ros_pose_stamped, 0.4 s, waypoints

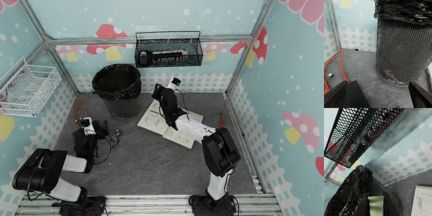R 507 -51 291, 96 26 -8, 12 -69 -71, 17. L 374 290 143, 100 2 -7, 3 -99 10, 93. Camera -115 -62 882, 63 -1 -78, -1 -100 0
right_pose: {position: {x: 0.5070, y: -0.0512, z: 0.2910}, orientation: {x: -0.711, y: 0.193, z: -0.584, w: 0.342}}
right_gripper: {position: 0.0171}
left_pose: {position: {x: 0.3743, y: 0.2901, z: 0.1434}, orientation: {x: 0.729, y: 0.045, z: 0.683, w: 0.025}}
left_gripper: {position: 0.0933}

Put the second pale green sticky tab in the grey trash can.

right_pose: {position: {x: 0.5317, y: 0.0084, z: 0.3716}, orientation: {x: -0.592, y: -0.033, z: -0.732, w: 0.337}}
right_gripper: {position: 0.0121}
left_pose: {position: {x: 0.3740, y: 0.2899, z: 0.1435}, orientation: {x: 0.729, y: 0.046, z: 0.683, w: 0.026}}
left_gripper: {position: 0.0935}
